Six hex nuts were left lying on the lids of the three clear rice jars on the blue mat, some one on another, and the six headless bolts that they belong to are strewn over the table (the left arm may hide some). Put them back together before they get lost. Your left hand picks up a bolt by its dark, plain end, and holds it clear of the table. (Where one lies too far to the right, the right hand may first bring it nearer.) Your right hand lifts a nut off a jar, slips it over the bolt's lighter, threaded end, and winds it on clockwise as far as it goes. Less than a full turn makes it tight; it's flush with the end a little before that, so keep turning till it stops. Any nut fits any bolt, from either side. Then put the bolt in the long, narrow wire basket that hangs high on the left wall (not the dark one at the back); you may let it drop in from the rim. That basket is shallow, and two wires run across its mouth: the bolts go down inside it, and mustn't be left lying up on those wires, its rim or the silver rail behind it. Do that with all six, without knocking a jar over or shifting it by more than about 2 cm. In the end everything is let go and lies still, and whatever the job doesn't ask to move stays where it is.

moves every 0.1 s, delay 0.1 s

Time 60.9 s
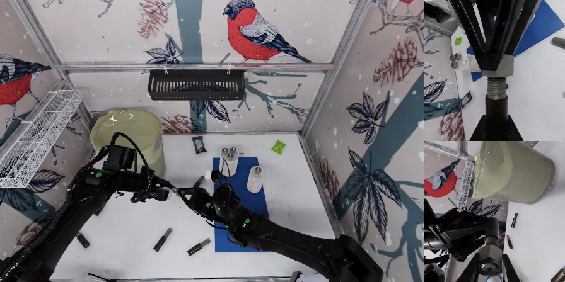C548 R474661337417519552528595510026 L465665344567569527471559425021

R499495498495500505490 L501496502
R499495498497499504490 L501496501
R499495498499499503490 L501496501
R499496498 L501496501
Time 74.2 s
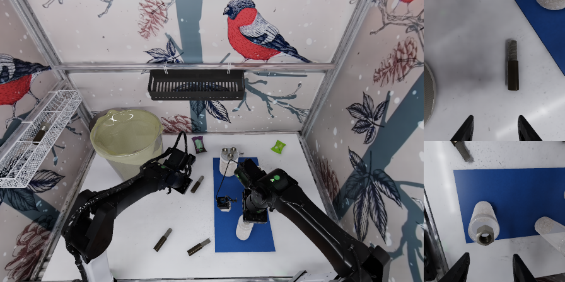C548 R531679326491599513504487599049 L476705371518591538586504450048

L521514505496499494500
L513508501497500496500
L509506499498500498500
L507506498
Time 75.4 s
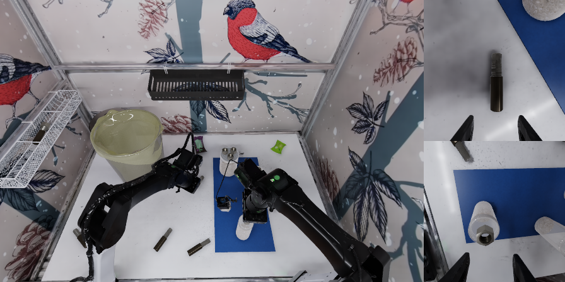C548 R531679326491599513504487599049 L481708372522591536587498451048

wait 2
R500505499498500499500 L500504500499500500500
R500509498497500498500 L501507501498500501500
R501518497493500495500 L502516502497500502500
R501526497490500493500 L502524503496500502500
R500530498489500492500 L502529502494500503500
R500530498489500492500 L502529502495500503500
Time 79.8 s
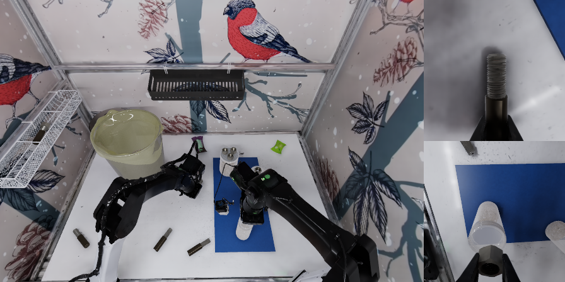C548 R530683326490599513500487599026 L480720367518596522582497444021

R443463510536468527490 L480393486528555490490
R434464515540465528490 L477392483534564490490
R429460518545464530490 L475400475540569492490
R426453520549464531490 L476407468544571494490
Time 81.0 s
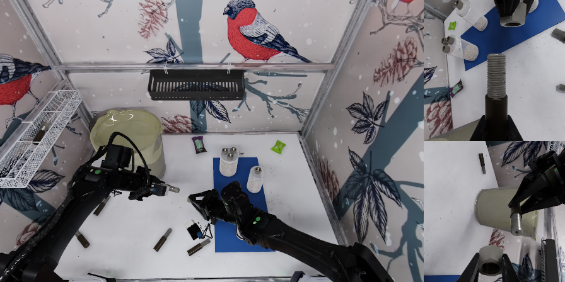C548 R480671335418535545474407525026 L459670346563573528476552418021

R481456505513498512490 L504476502511505494490
R487457504511499511490 L504475503511504494490
R491463503510500510490 L503476503510503495490
R493468502508500509490 L504480503509502496490
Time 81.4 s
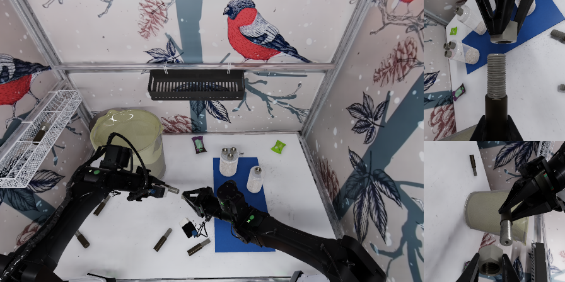C548 R477667336416530545477405520026 L460667346566570528475556421021

R493470502507500508490 L503486504506501497490
R493471502507500507490 L501492505503500499490
R494474502506500507490 L500496505
R496480502505500505490 L499498504
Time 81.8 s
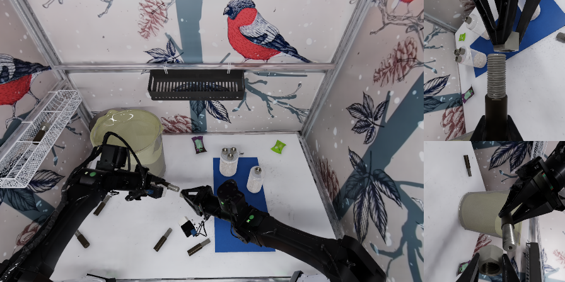C548 R475662337414524546481403516026 L460664346568566531475561425021

R499490501503501503490 L499500503
R500496501 L499503501
R501499500 L499504501
L499504501
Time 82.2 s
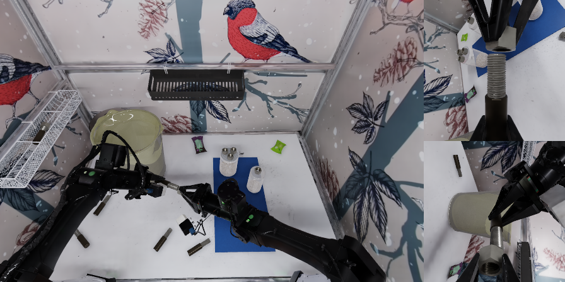C548 R475659337414520546484402513026 L460663346568566532475561425021

L499503501
L499502500
hold
hold
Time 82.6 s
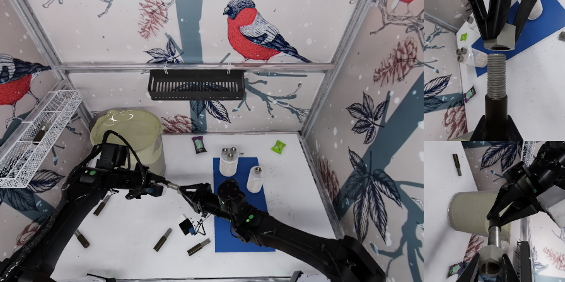C548 R475659337414520547484402513026 L460663347568566531475561425021

hold
R501500500 L500500499
R500499501501501500490 L502500499500501500490
L504500498
L507500497500502500490
R500499499507498497490 L510500495500504500490
R499499499514497493490 L511500494500504500490
R499499499522495489490 L510500494500504500490
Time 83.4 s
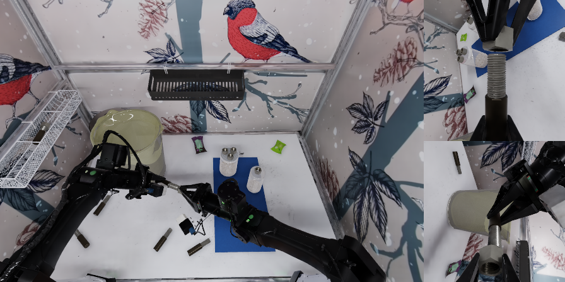C548 R475659337414520548481402508026 L461663346568566530474561425021

R500499499526495486490 L507501496
R497500499529495484490 L505501497
R494501499530495483490 L505501497
R494501500522496487490 L505501497
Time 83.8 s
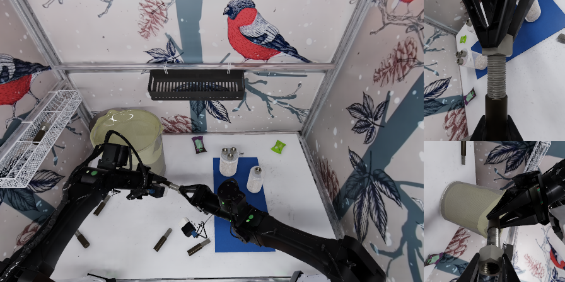C548 R475659337415520548468407482026 L462663346569566530474561425021

R496501501513498491490 L505501497
R497501502506499495490 L505500497
R497502501503499497490 L503500498
R497501502
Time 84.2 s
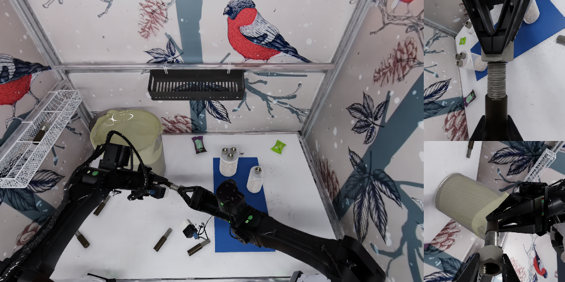C548 R474659337415520549463412471026 L463663345569566529472561426021

R497501502
R497501501
R498501501
hold
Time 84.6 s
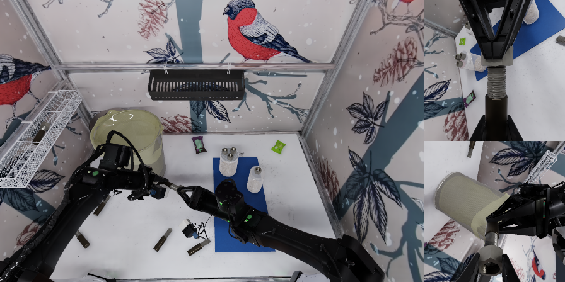C548 R474659337415520548462412470026 L463663345569566529472561426021

hold
hold
R499501500492502504490
R499500500485503508490
R499500500467506518490
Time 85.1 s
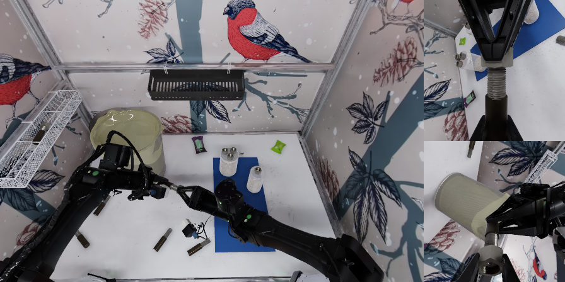C548 R473659337415520548464410474026 L463663345569566529472561426021

R499500500453509526490
R499500500442512533490
R498499500436513536490
R498499500432514539490
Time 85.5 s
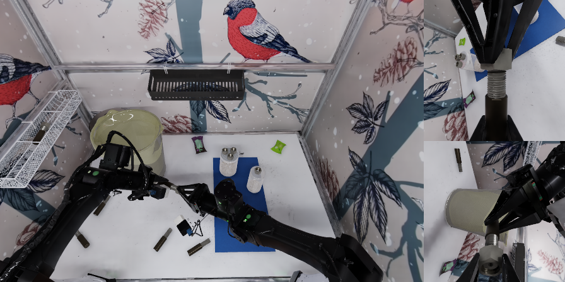C548 R473659337415521548488403521026 L463663345569566528472561426021

R499499501430514540490
R499499501429514540490 L498500502
R499499501429514540490 L498500502
R499499501429514541490 L499500502
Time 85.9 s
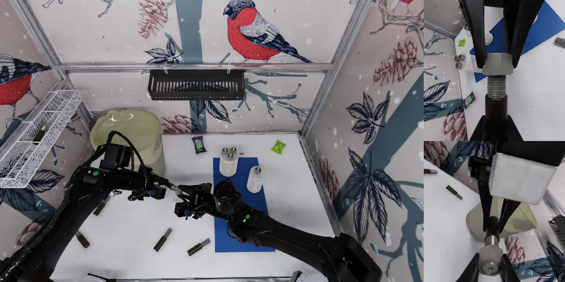C548 R473659338414521547526438574026 L464663345570566528472561426021

R499499501429515541490
R498499501429515541490
R498499501429515541490
R498498500428515542490
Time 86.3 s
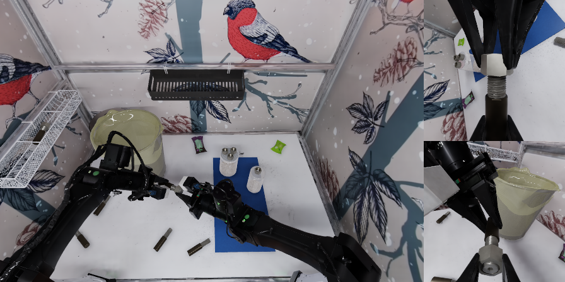C548 R472660338414521547549503587026 L463665344568568527472558423021

R499495502425516544490 L501495503504501499490
R500493502422517546490 L502493505505501498490
R500493502421518547490 L502493505505501498490
R499493502430516543490 L503494504505501499490
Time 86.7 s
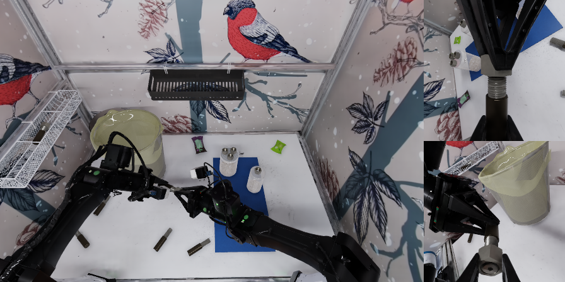C548 R472661338415521548549562561026 L463665344568568526472557423021

R499493501439513538490 L503494504504501499490
R499493500455509529490 L502495503504501499490
R499493500470506520490 L500495503503500499490
R498493499482503514490 L500496502
